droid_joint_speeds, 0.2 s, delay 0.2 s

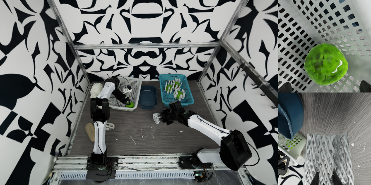R joints 29 77 47 -23 -20 101, 275 -88 119, 33 57 -75, -80 -25 -55, 19. L joints -5 134 120 -77 31 42, 435 168 88, -10 -51 -85, -71 -57 42, 88. Camera -127 63 907, 63 0 -78, -1 -100 0

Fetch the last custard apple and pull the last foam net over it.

[0.00, 0.00, 0.00, 0.00, 0.00, 0.00, 0.86, -0.02, -0.02, -0.10, 0.10, 0.00, -0.02, 0.05]
